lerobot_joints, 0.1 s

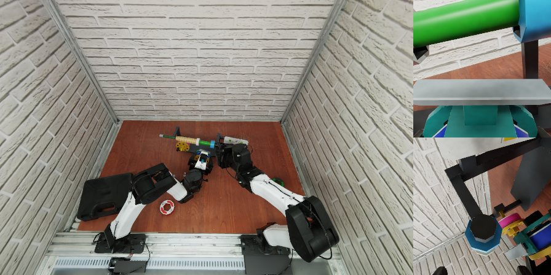R joints 25 76 39 16 -6 108, 367 -113 199, 79 49 -37, -48 12 -87, 55. L joints -53 132 55 76 -42 11, 395 -36 95, 98 -19 -3, -20 -96 -20, 79. Camera -112 -58 881, 63 0 -78, 1 -100 0
{"right_j1.pos": 25.4, "right_j2.pos": 75.6, "right_j3.pos": 39.0, "right_j4.pos": 15.6, "right_j5.pos": -6.2, "right_j6.pos": 107.9, "right_grip.pos": 60, "left_j1.pos": -52.7, "left_j2.pos": 132.2, "left_j3.pos": 54.8, "left_j4.pos": 75.7, "left_j5.pos": -41.8, "left_j6.pos": 10.5, "left_grip.pos": 85}

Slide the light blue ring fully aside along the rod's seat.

{"right_j1.pos": 25.6, "right_j2.pos": 75.5, "right_j3.pos": 38.9, "right_j4.pos": 15.4, "right_j5.pos": -6.1, "right_j6.pos": 107.1, "right_grip.pos": 60, "left_j1.pos": -52.7, "left_j2.pos": 132.2, "left_j3.pos": 54.8, "left_j4.pos": 75.7, "left_j5.pos": -41.7, "left_j6.pos": 10.5, "left_grip.pos": 74}
